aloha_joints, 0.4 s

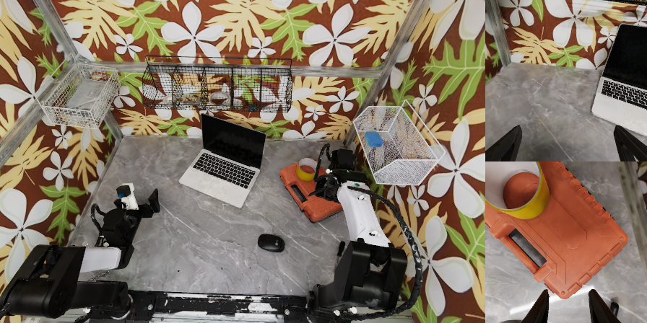R joints -9 87 71 -49 2 7, 351 -363 154, 39 -12 -91, -29 -96 0, 40. L joints -1 80 8 63 -3 -6, 345 298 130, 99 0 -16, 2 -99 11, 94. Camera -88 -75 888, 61 1 -79, 3 -100 0
[-0.022, 1.392, 0.142, 1.103, -0.048, -0.111, 1.00, -0.158, 1.513, 1.231, -0.861, 0.042, 0.128, 0.42]

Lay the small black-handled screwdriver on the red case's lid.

[-0.022, 1.392, 0.142, 1.103, -0.048, -0.111, 1.00, -0.313, 1.302, 1.078, -0.968, 0.015, 0.077, 0.43]
